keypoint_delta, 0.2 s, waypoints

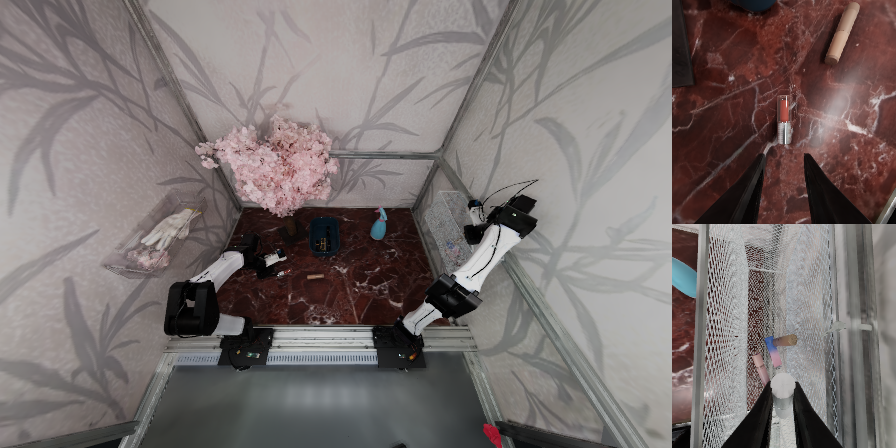R 513 557 411, 23 85 48, 97 -26 0, 21. L -276 823 396, 37 91 19, 46 0 -89, 40. Camera 899, 1 77 64, 100 -2 0

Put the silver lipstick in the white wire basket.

R500500500505499500495501500 L500500500
